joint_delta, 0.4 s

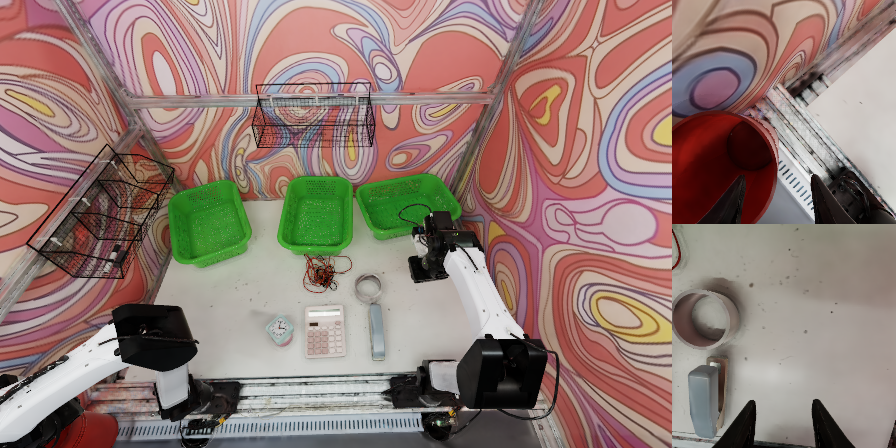R joints -1 76 68 -68 -1 -9, 266 -307 173, 25 3 -97, 13 -99 0, 40. L joints 124 66 62 -76 29 73, -42 518 190, 34 39 -86, 76 -65 1, 46. Camera -122 -65 881, 64 0 -77, -2 -100 -1

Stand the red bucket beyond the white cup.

R499503491509490480499 L500500500500500500501
